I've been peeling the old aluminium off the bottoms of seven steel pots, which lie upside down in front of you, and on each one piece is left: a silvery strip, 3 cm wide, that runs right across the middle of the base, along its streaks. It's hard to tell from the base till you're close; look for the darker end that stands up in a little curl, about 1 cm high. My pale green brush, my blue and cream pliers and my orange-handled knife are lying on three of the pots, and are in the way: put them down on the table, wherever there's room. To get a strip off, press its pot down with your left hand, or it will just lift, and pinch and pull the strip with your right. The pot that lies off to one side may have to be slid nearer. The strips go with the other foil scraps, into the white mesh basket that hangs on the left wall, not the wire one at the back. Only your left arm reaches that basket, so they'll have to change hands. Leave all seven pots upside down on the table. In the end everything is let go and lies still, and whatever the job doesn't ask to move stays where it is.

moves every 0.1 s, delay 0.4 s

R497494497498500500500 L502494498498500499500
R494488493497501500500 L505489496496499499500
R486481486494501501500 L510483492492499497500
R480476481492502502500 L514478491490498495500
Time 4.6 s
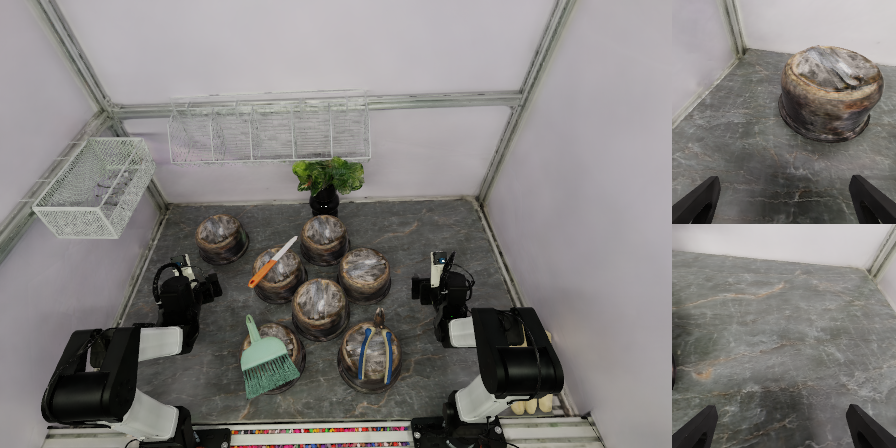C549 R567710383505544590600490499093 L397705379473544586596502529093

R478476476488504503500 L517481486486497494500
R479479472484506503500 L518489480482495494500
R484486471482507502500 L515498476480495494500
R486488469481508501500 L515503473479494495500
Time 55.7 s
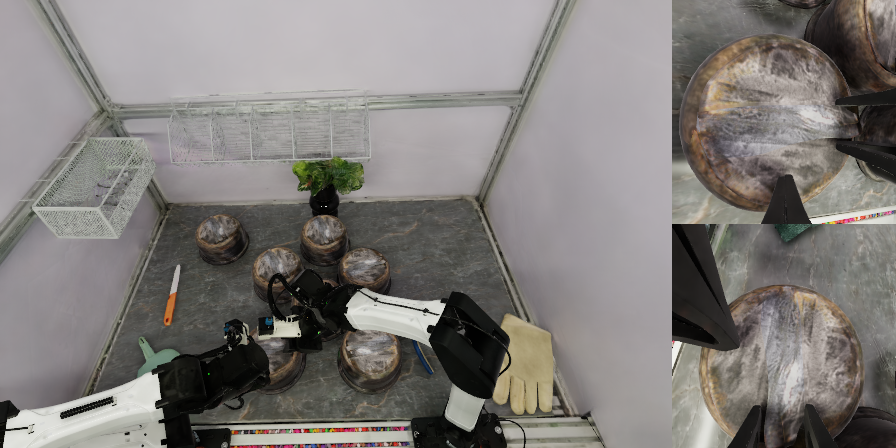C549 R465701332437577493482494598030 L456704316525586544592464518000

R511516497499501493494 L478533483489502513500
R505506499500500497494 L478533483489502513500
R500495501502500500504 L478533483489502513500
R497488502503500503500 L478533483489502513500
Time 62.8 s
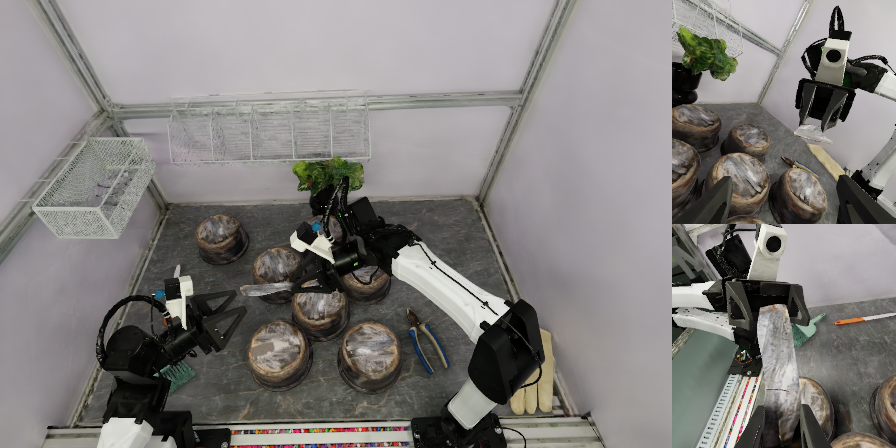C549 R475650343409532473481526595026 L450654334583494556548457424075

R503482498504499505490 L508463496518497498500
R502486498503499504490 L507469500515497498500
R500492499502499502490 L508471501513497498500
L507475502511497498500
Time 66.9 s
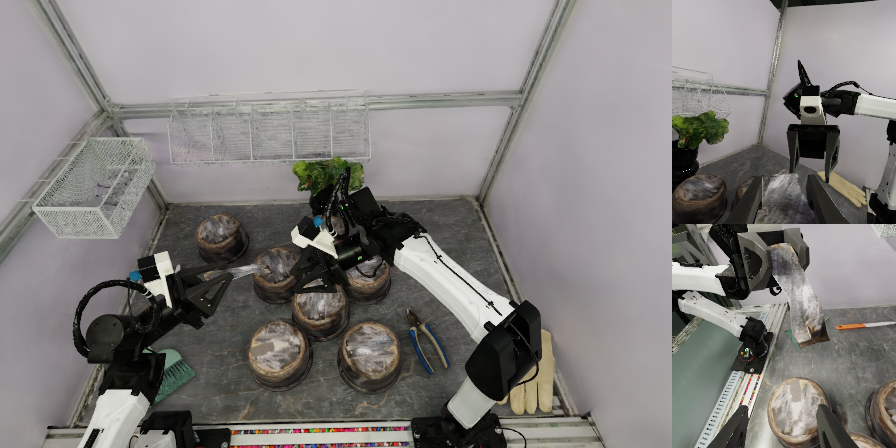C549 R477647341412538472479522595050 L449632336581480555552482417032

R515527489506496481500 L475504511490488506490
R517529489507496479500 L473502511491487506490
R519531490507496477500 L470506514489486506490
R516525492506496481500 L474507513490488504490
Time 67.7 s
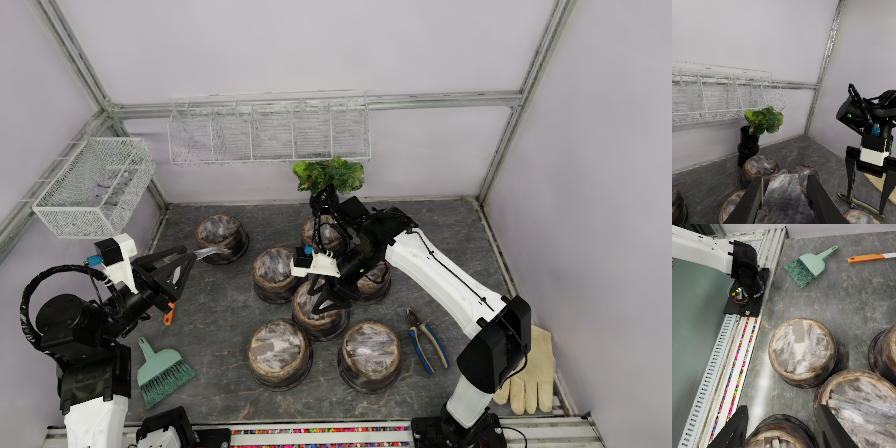C549 R485661337432568473480519596050 L431625342560495580578483440032

R521530492507496476500 L465505515490483505490
R518526492505496480500 L470504513492485504490
R521530491505496477500 L467502513492483505490
R524534492505496475500 L463502513491481506490
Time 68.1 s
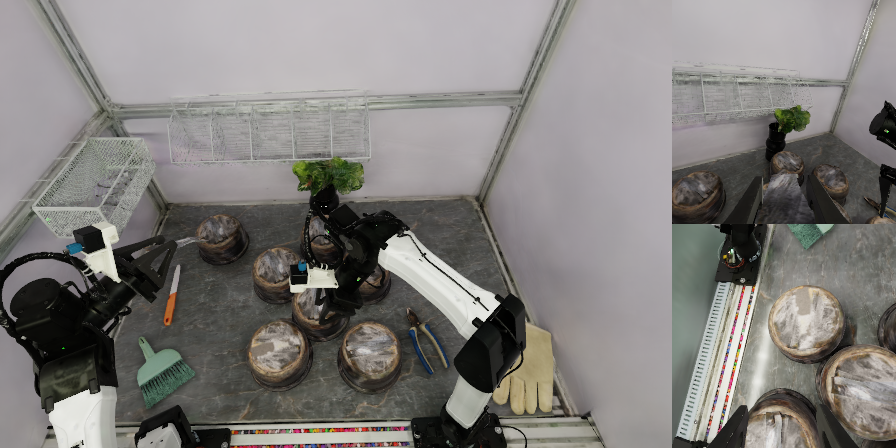C549 R488668335447581475480517597050 L422622346546503589588486454032

R522529492504497479500 L468501511493484505490
R523531491504497477500 L464501512493483505490
R525531491506498475500 L462503512492481505490
R522526492505498478500 L468501510493484504490
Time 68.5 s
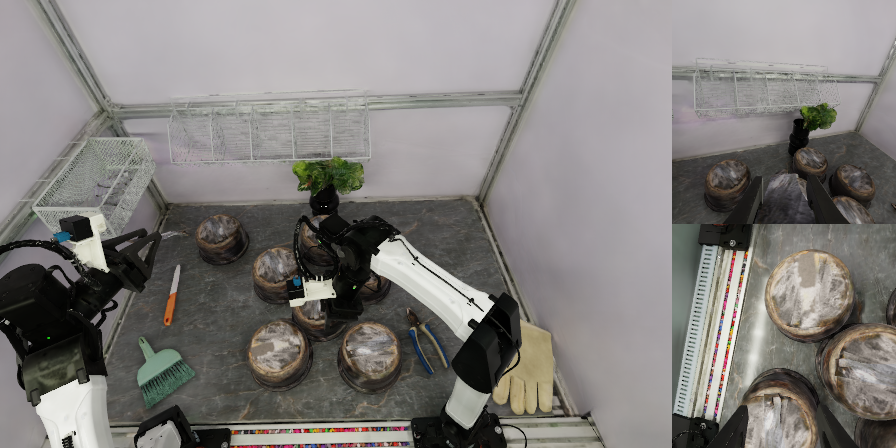C549 R491674333463591480479513597050 L412619349530510595595489471032

R522526492504498478500 L468500510493484505490
R522523495504499480500 L470502508493485504490
R523523494504499480500 L470500508494486504490
R521520493503499482500 L474502507495488504490
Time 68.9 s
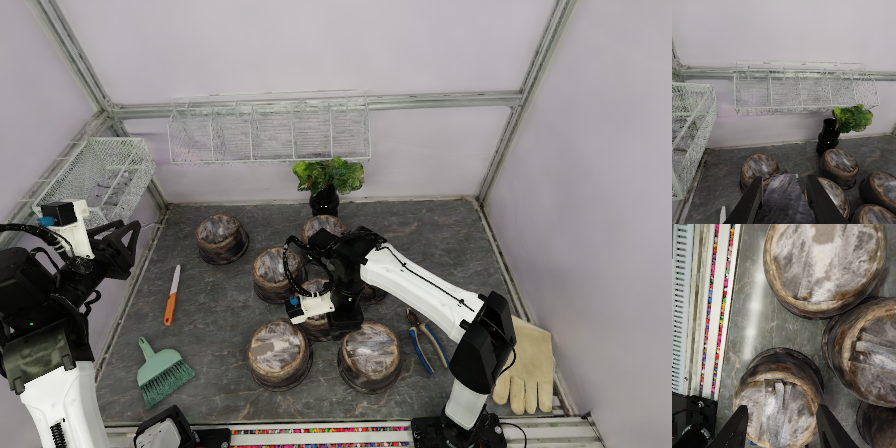C549 R495682330481597483477512596050 L402616353513515598599495487032

R520518494503499483500 L482506504496491502490
R519516494503499484500 L489507502497495501490
R519515494502499485500 L493507502497497500490
R518514493502499486500 L496504501
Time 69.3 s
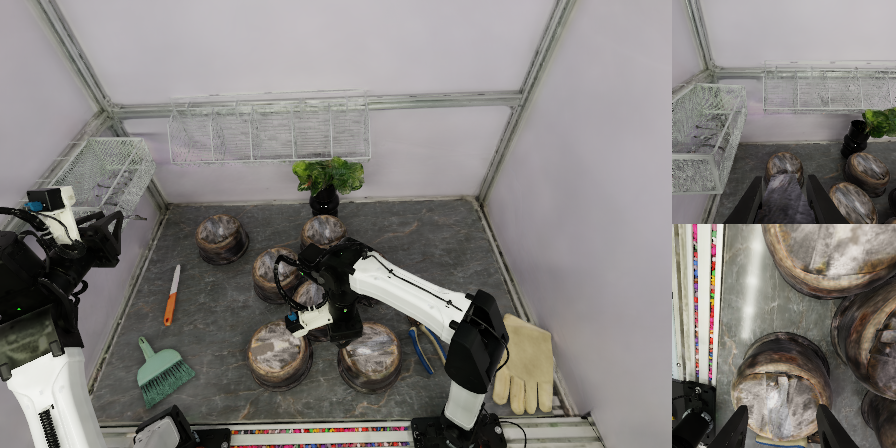C549 R498687329495599488477511597050 L395614355500520598600499500032

R518513494502499486500 L497504501
R518512493502499486500 L497503502
R517512494502499486500 L498503502
R517509494501499488500 L498503501
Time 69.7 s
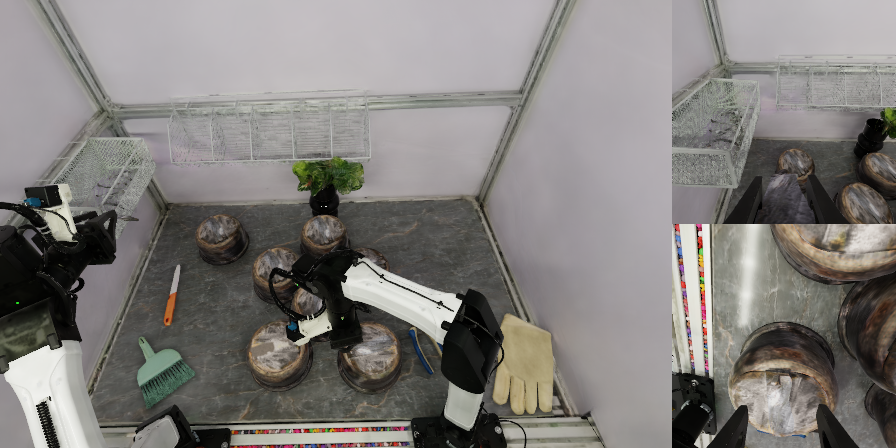C549 R499691329504599491477510597050 L392615356495522597600500505032

R515507495500499490500
R514505495500499492500
R514504495499499493500
R513504495499499493500
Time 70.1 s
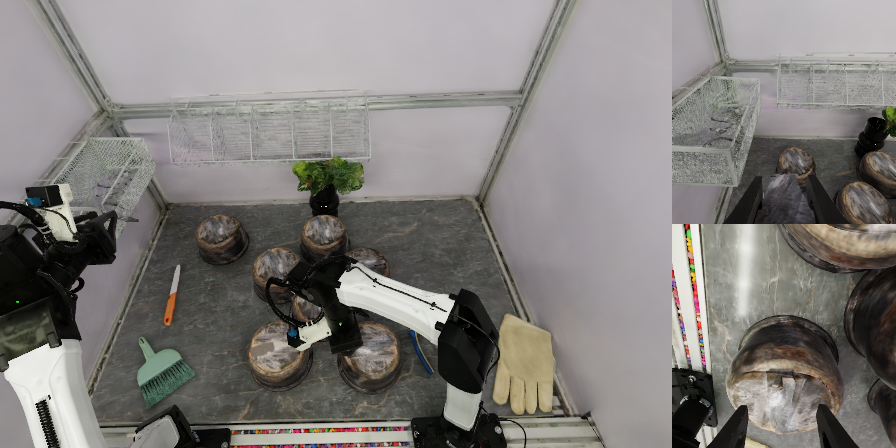C549 R500693328510599493477509597050 L392616356495523597600500505032

R513504495499499493500
R511503495499499494500
R507501497499500496500
R504500498
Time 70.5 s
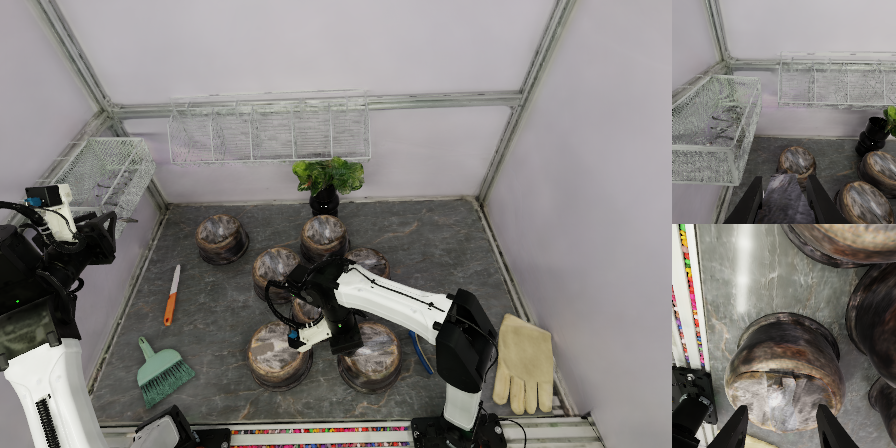C549 R501694328513599494477509597050 L392616356495524597600500505032

hold
hold
hold
hold
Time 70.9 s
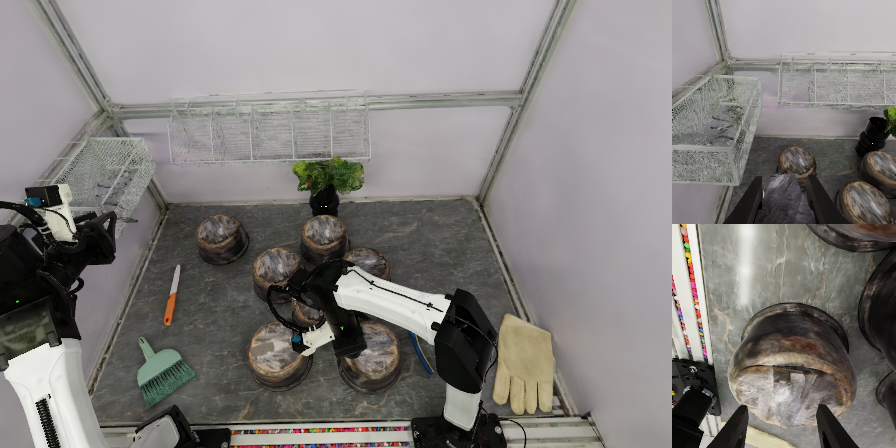C549 R504695327517598493477511597050 L391616356495524597600500505032

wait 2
L490494511501500499490
L481488520
L475481527503500500490
L473478532504501500490
L475477532504501500490
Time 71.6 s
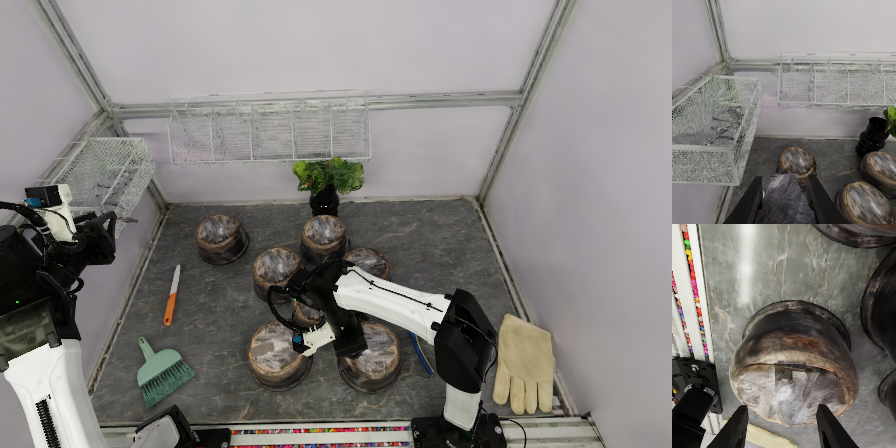C549 R504695327518598493477511597050 L391616356494523597600500506032

L477472528506502501490
L479466527507502502490
L477469528507502502490
L477473529506502501490
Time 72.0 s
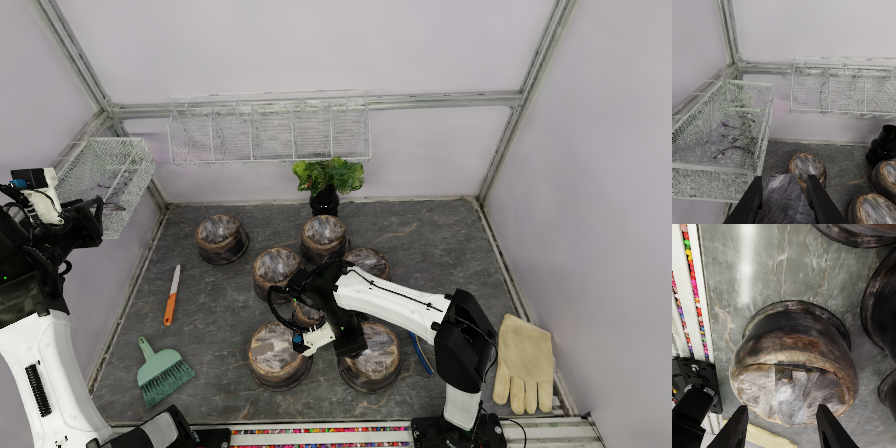C549 R504695327518598493477511597050 L381614366492525596600498509032

L476477530505501500490
L475477530504501499490
L476476529504501499490
L476485531503502499490
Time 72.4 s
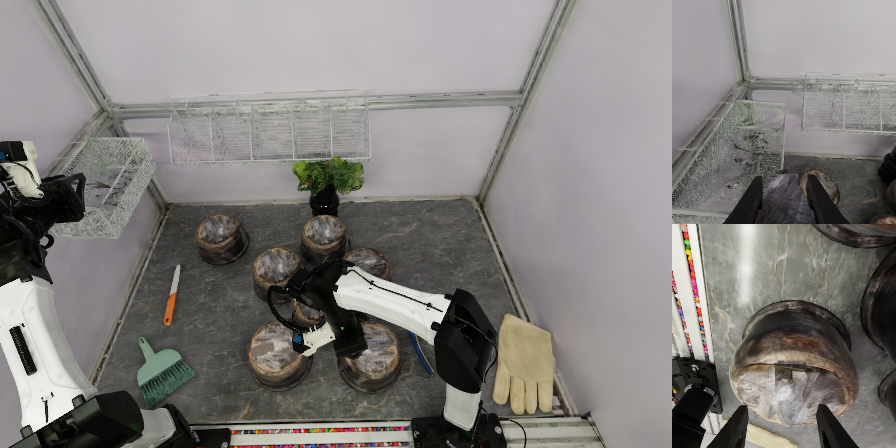C549 R504695327518598493477511597050 L372605374491520598600500509032

L477497534500502498490
L483506528498502497490
L487520528495502496490
L492531527492503496490
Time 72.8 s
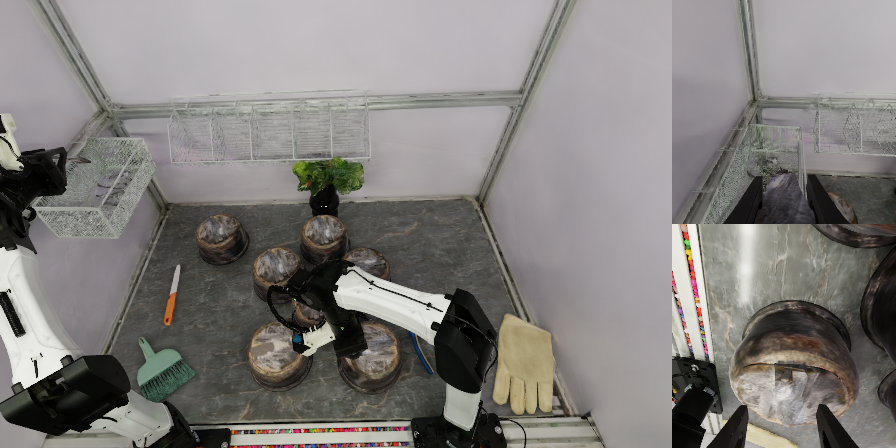C549 R504695327518598493477511597050 L363597384490515598599502510032

L495531526492503497490
L495535529492503498490
L497540530491503499490
L498540530492503499490
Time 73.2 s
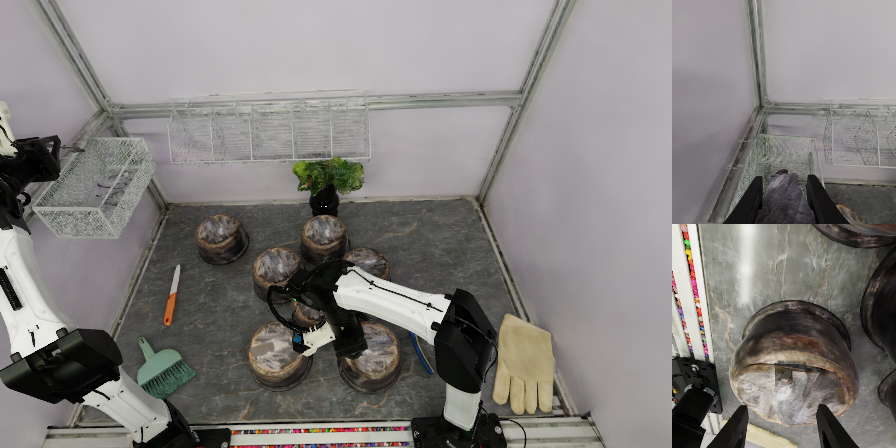C549 R504695327518598493477511597050 L357600392490518598600500510032

L497540527491503499490
L497538523491502500490
L497535519492502500490
L500527515493502500490
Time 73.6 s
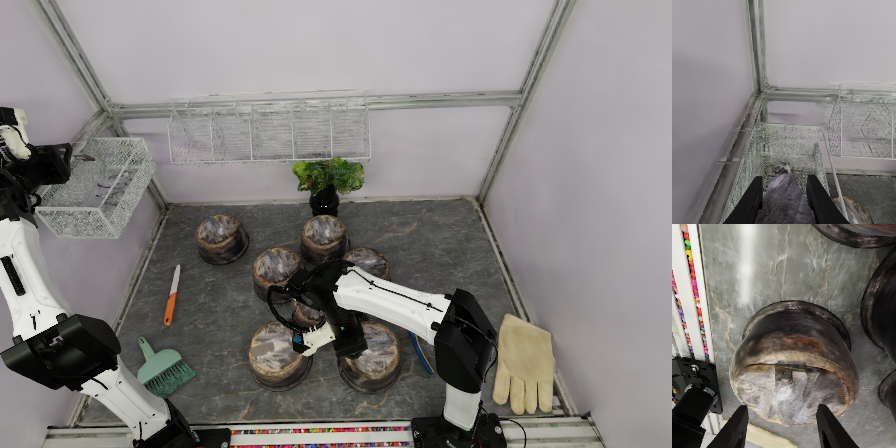C549 R504695327518598493477512597050 L354610399493526596600499508032

L501523511494502500490
L502522509494501499490
L503520508495501499490
L503520508495501499490
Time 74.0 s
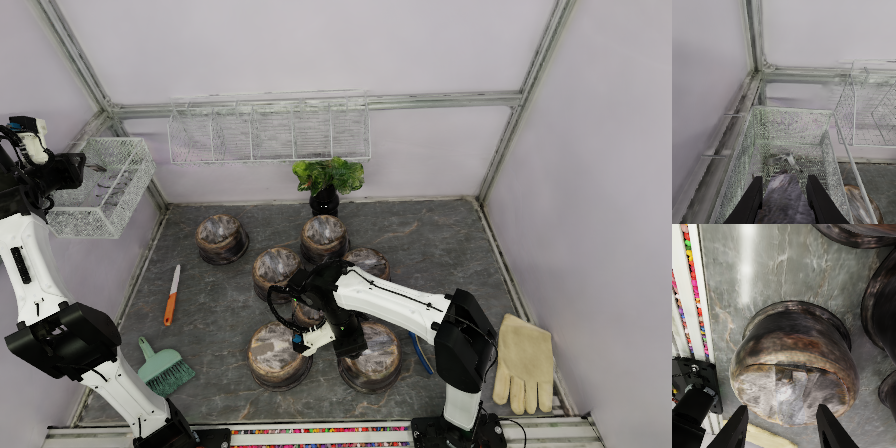C549 R504695327518598493477512597050 L352620404493533594600500507032

L503522508494502499490
L502524508494502498490
L502526509494502498490
L502525509494501498490
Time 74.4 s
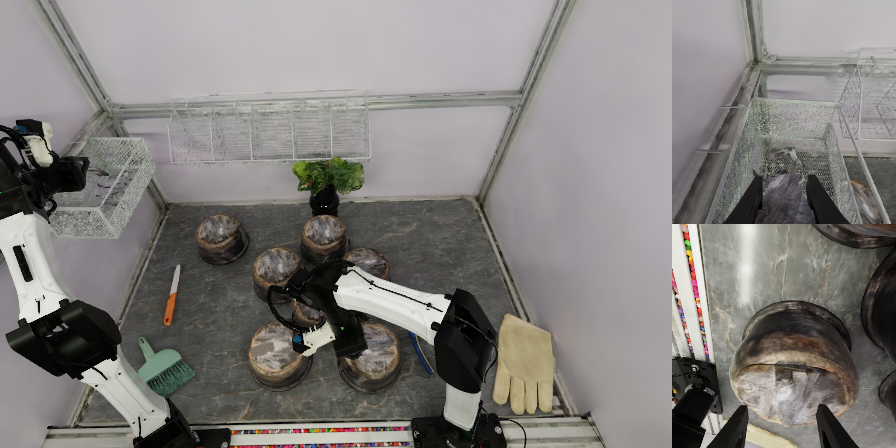C549 R504695327518598493477512597050 L352622404493535593600501507032

L502523508495501498490
L503520508496501498490
L503518508496502498515
L504513508497502498515
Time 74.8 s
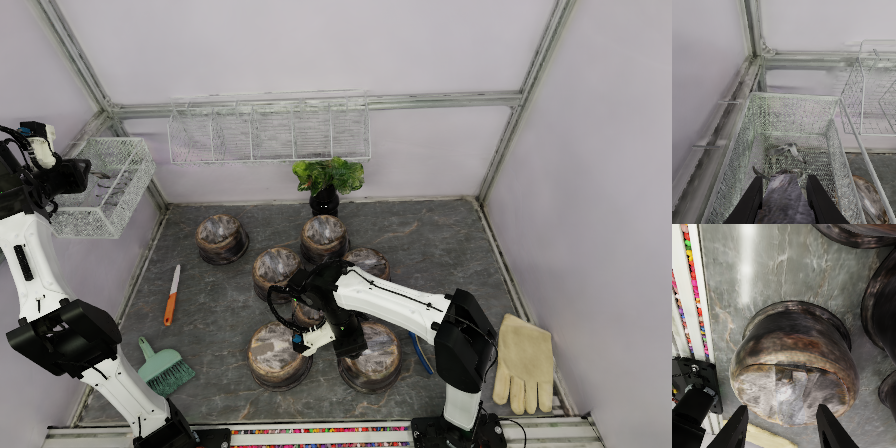C549 R504695327518598492477512597050 L352624404493538592600501507032

L504511507498502499514
L504510507498502498500
L503509506
L502507505
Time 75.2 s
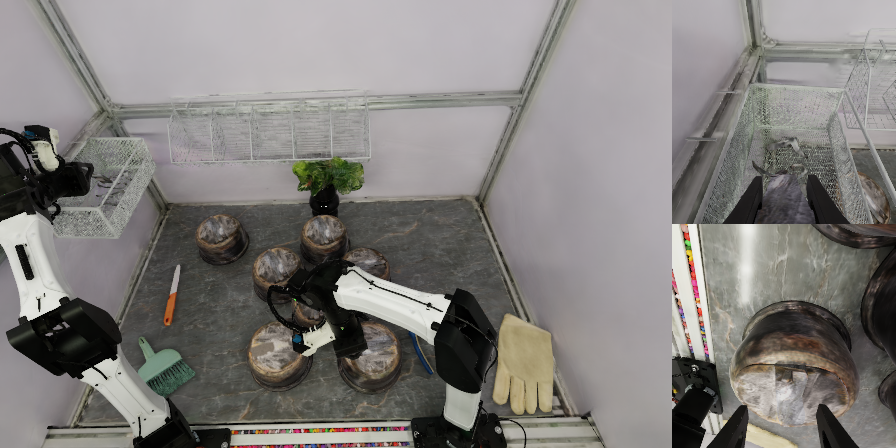C549 R504695327518598492477512597050 L352627404493540591600501507045

L501504502
L501498500
L502495499
L502495499
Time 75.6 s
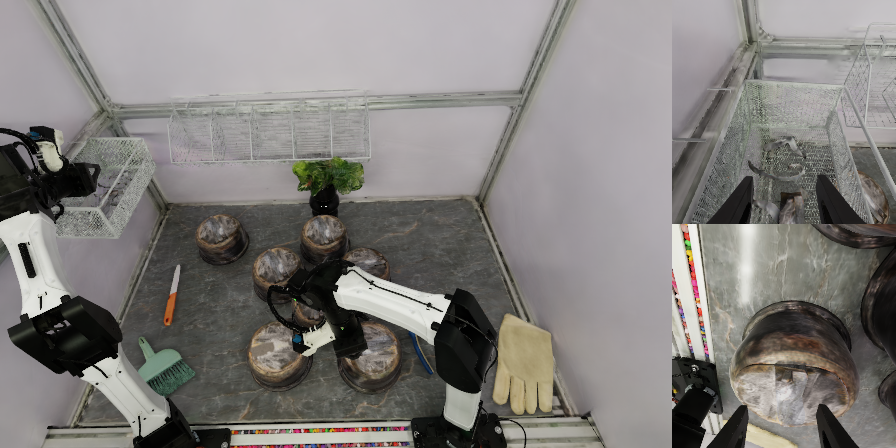C549 R504695327518598492477512597050 L352630406495542591600500506045

L502496499
L501497499
L501497499
L501497499
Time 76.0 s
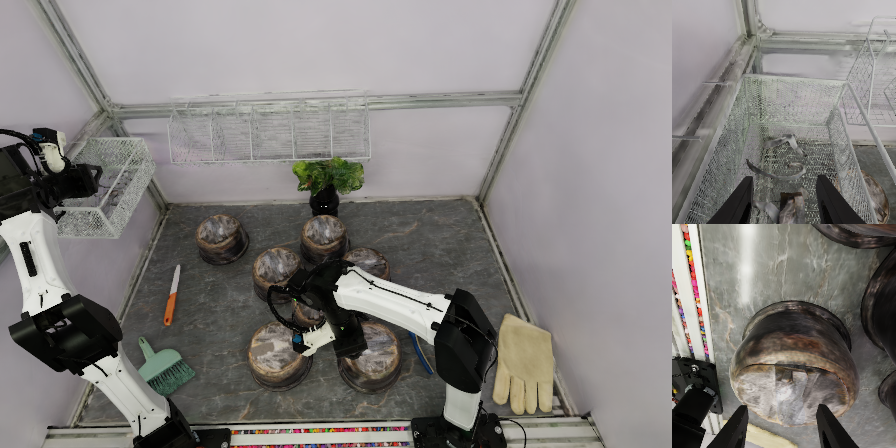C549 R504695327518598492477512597050 L352631406495542591600499506045

L500497499
L500497499
L500497499
L500497499
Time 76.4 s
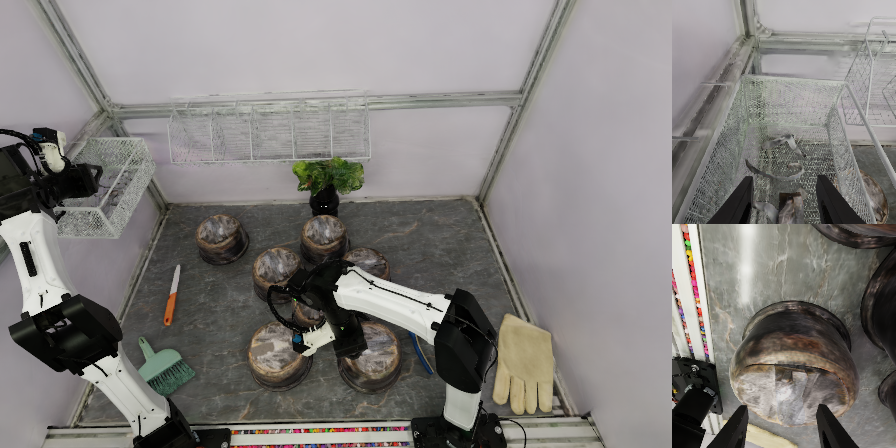C549 R504695327518598493477512597050 L352630406495542591600499505045

L500498499
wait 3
L506479496506500501500
L511460492512500502500
L524461486511501503500
L536467480509502504500
L544479478506503504500
L529489486504502503500
L523497488502500503500
L523503488501500503500
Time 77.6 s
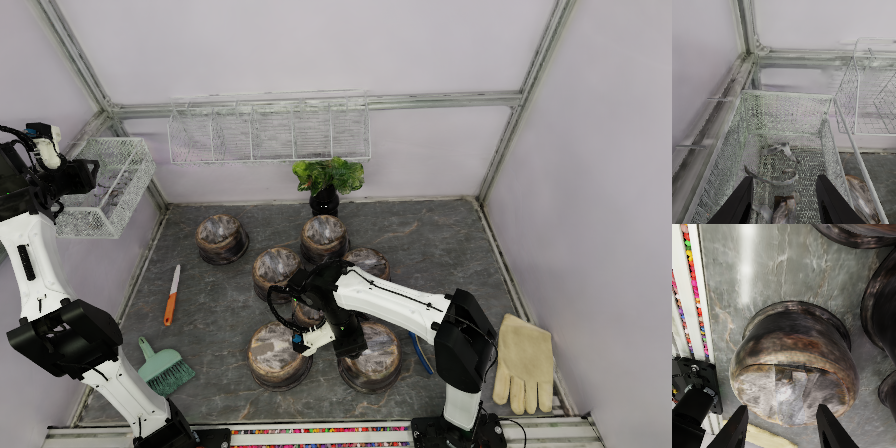C549 R504695327518598493477512597050 L358623403496536593600500504045

L530508484499500503500
L524501486500500503500
L525496484502500504500
L525499482502499505500
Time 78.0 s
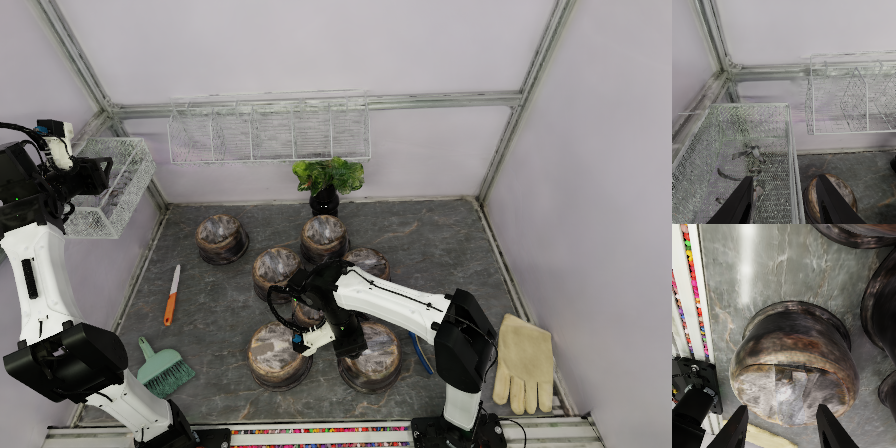C549 R504695327518598493477512597050 L370620397499533594600502500046

L530507479500500505500
L523504486500500504500
L520504484501499505460
L520510481500499504460
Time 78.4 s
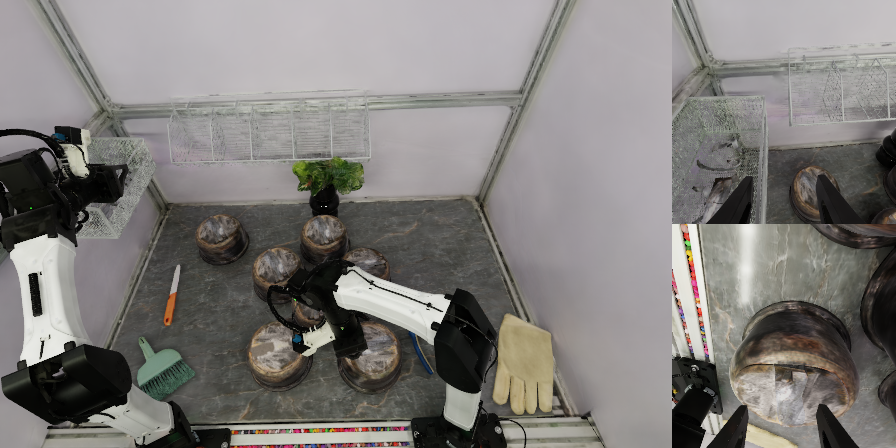C549 R504695327518598493477512597050 L380620392501533594600504497046

L525518476498500504476
L519511483500500504500
L517509482501499505500
L517514480500499505500
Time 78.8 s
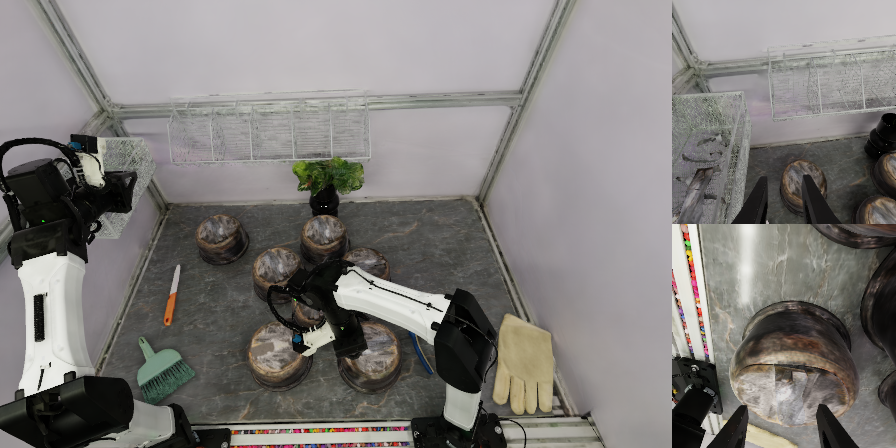C549 R504695327518598493477512597050 L390621385503533594600507494002

L522521476499500504500
L515514482499499504500
L515513481500499504500
L517516480499499504500
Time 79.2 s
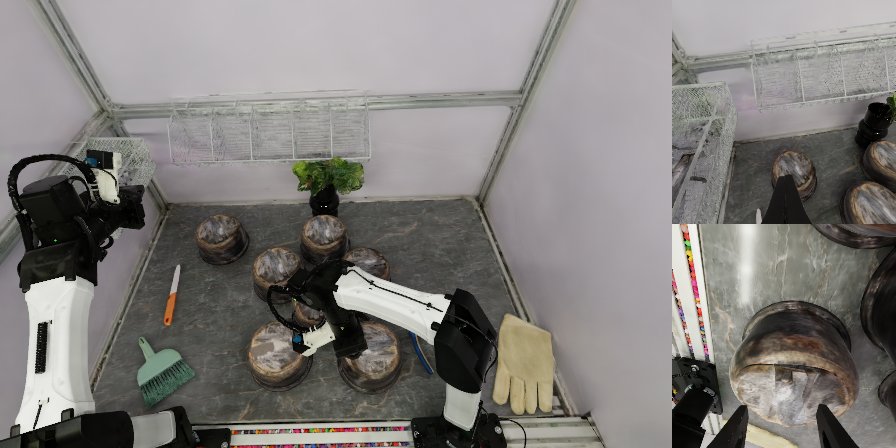C549 R504695327518598493477512597050 L399623378505534594599509491000

L522524476498500504500
L515518482499499504500
L513518481498498504500
L515521480497497504500
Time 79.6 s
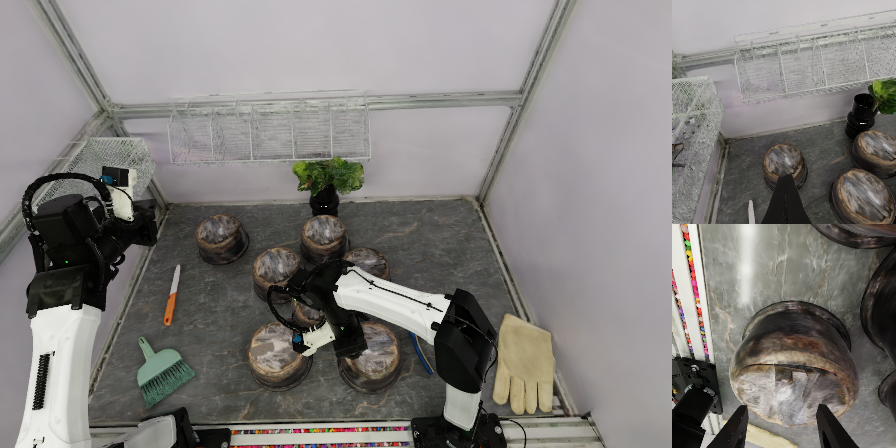C549 R504695327518598493477512597050 L407626370508533594599512488000

L521526476496498504500
L513523482496497504500
L510522482497496503500
L511525482496495503500
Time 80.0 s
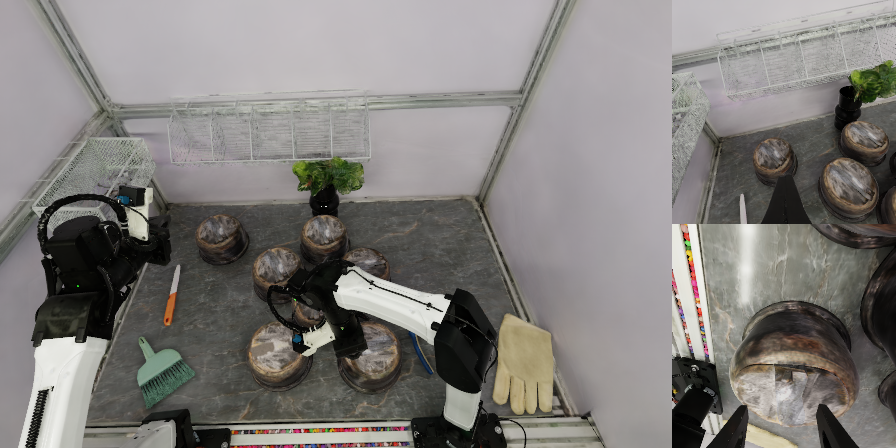C549 R504695327518598493477512597050 L416629362510532594598515484000

L518530477495497504500
L511523483496496503500
L507522483497494503500
L509523482497493504500
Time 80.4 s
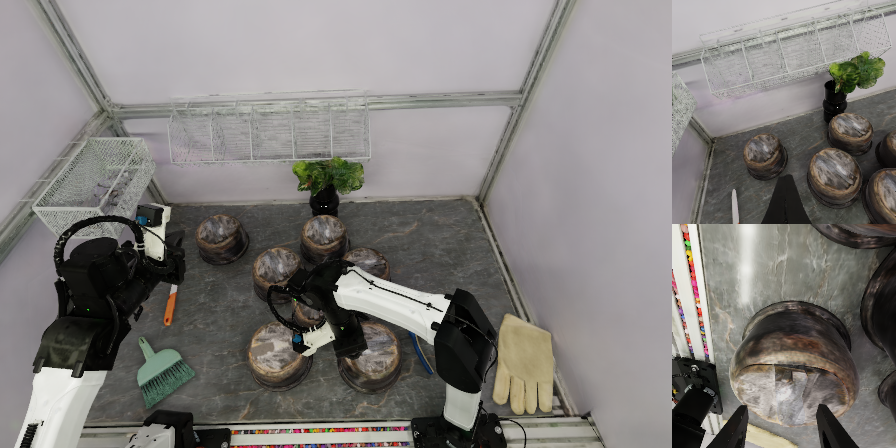C549 R504695327518598493477512597050 L425632354513532594596518480000

L517529477495495505500
L509525484496493505500
L503523485497490505500
L504524484498489505500
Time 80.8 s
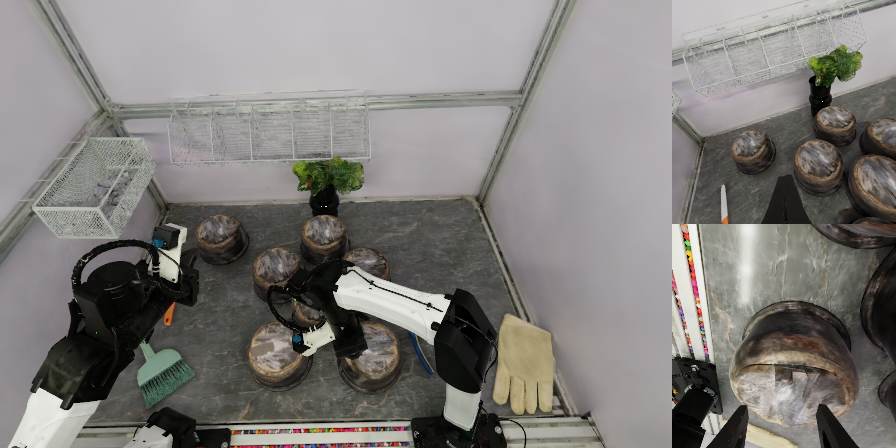C549 R504695327518598493477512597050 L433635346518532593595520475000

L513526478498492505500
L506523485498491505500
L504523488499489506500
L508525488499489506500
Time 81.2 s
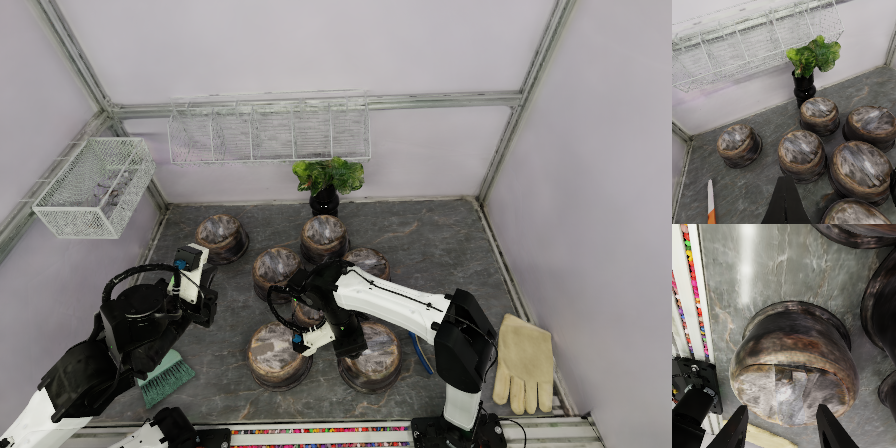C549 R504695327518598493477512597050 L441639339521534592593521471000

L518527481500492507500
L511523486500492507500
L509520488502491506500
L510516488503492504500
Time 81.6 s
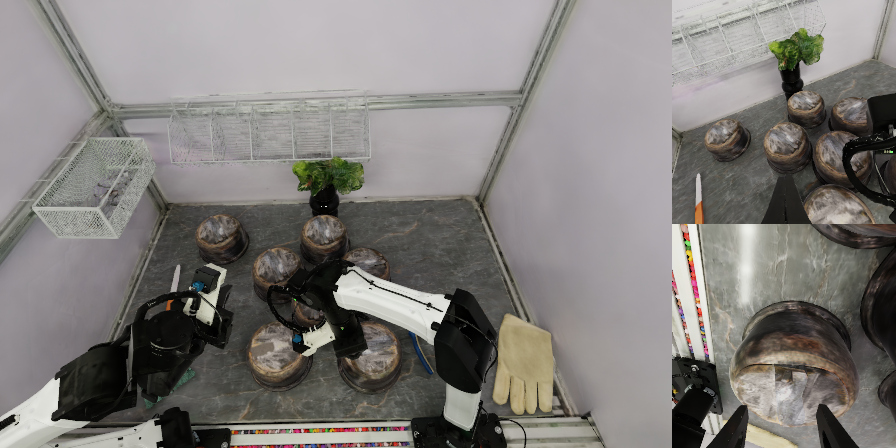C549 R504695327518598493477512597050 L450644331523536590592522468000

L517514484503494503500
L514511487503494503500
L514511489504494503500
L517512489504495503500
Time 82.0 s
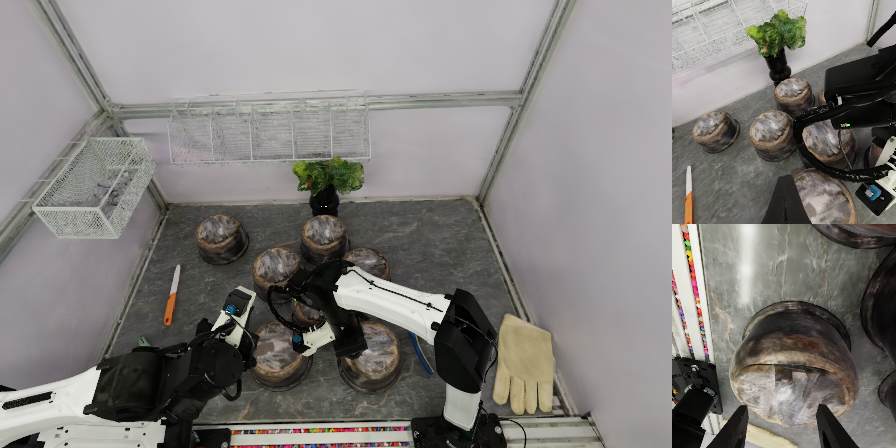C549 R504695327518598493477512597050 L458652324521540589591527467000

L521511486505497502500
L517508490505497502500
L518509490505497503500
L521509490505498503500
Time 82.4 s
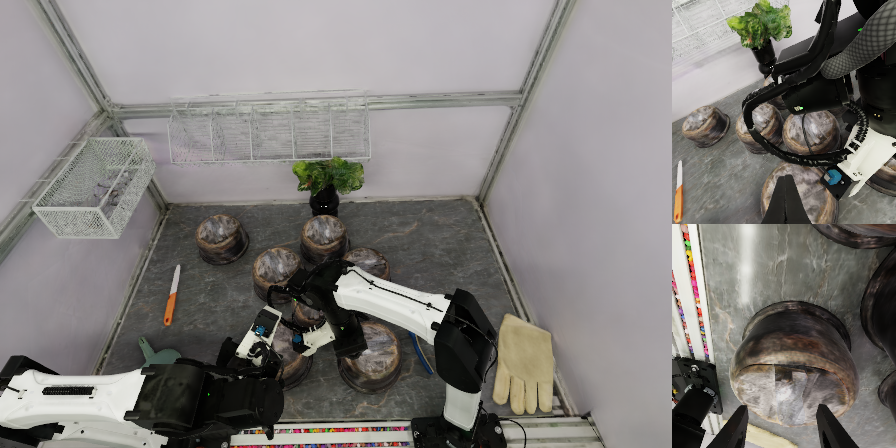C549 R504695327518598493477512597050 L468658318520543588589529466000

L527511487506499504500
L520510491506499504500
L521509492506499504500
L524508492506500503500
